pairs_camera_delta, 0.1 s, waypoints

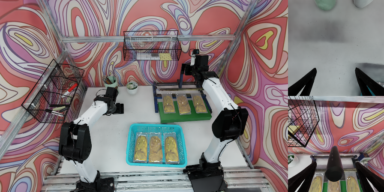R 296 -189 876, 2 -41 91, 100 -1 -2, 92. L -199 101 914, -2 28 96, 100 -6 4, 92. Camera 880, -1 -66 -75

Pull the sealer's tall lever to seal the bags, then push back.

R: position x=-2 y=-7 z=+2 rotation rx=+1.1 ry=-1.1 rz=-0.4 grip=+1 | L: position x=+0 y=+0 z=+0 rotation rx=-0.1 ry=-0.4 rz=+0.0 grip=+1
